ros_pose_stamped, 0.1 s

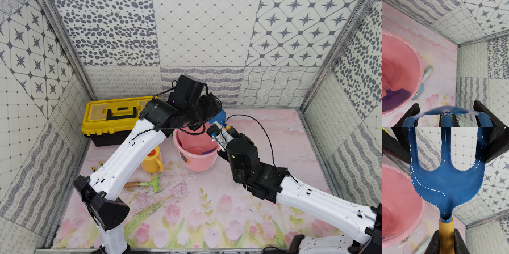R 340 -82 308, 97 3 -22, 19 -68 71, 19. L 377 -13 365, 58 -55 -60, 10 -69 72, 71. Camera -108 56 889, 63 0 -78, 0 -100 0
right_pose: {position: {x: 0.3403, y: -0.0817, z: 0.3078}, orientation: {x: 0.712, y: 0.323, z: 0.576, w: 0.239}}
right_gripper: {position: 0.0194}
left_pose: {position: {x: 0.3774, y: -0.0126, z: 0.3651}, orientation: {x: 0.880, y: 0.165, z: 0.261, w: 0.361}}
left_gripper: {position: 0.0713}

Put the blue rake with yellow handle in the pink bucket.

right_pose: {position: {x: 0.3401, y: -0.0810, z: 0.3090}, orientation: {x: 0.709, y: 0.326, z: 0.578, w: 0.239}}
right_gripper: {position: 0.0000}
left_pose: {position: {x: 0.3783, y: -0.0118, z: 0.3634}, orientation: {x: 0.881, y: 0.167, z: 0.260, w: 0.358}}
left_gripper: {position: 0.0302}
